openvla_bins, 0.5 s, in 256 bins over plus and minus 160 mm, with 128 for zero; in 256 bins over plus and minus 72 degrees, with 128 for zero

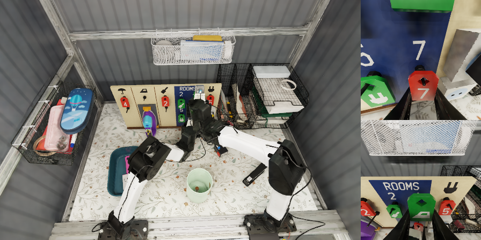R 78 -94 831, 1 -65 76, 100 0 -1, 35. L 72 5 1005, 18 -67 72, 98 13 -12, 35. Camera 900, -2 -61 -79

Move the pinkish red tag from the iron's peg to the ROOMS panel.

115 141 117 129 116 102 0 128 125 132 128 128 128 1
